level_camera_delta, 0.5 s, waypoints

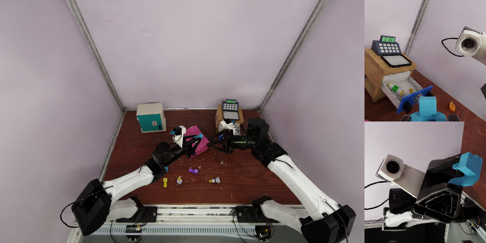R 120 545 341, -97 18 13, 19 98 4, 51. L 57 589 387, 81 -6 59, 52 -39 -76, 32. Camera 873, -1 77 64, 100 2 0

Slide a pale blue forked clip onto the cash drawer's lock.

R473495479517492511501 L468487438427519448468
